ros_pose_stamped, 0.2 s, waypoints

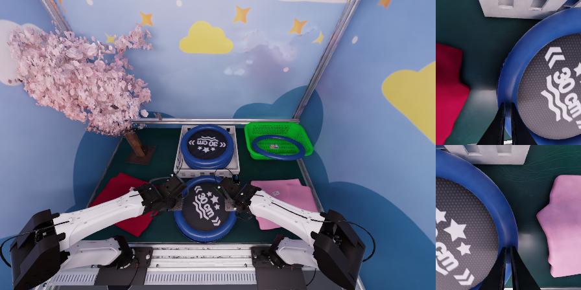R 198 -146 68, 31 -1 -95, 0 -100 1, 10. L 198 124 67, 29 -9 -95, -1 -100 9, 11. Camera -53 -55 795, 63 -1 -77, 0 -100 1
right_pose: {position: {x: 0.1979, y: -0.1457, z: 0.0675}, orientation: {x: 0.987, y: 0.000, z: 0.159, w: 0.006}}
right_gripper: {position: 0.0102}
left_pose: {position: {x: 0.1982, y: 0.1242, z: 0.0668}, orientation: {x: 0.988, y: 0.004, z: 0.149, w: 0.047}}
left_gripper: {position: 0.0106}

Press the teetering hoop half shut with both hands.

right_pose: {position: {x: 0.1965, y: -0.1453, z: 0.0754}, orientation: {x: 0.988, y: 0.006, z: 0.157, w: 0.011}}
right_gripper: {position: 0.0100}
left_pose: {position: {x: 0.1997, y: 0.1226, z: 0.0658}, orientation: {x: 0.986, y: 0.006, z: 0.154, w: 0.060}}
left_gripper: {position: 0.0508}
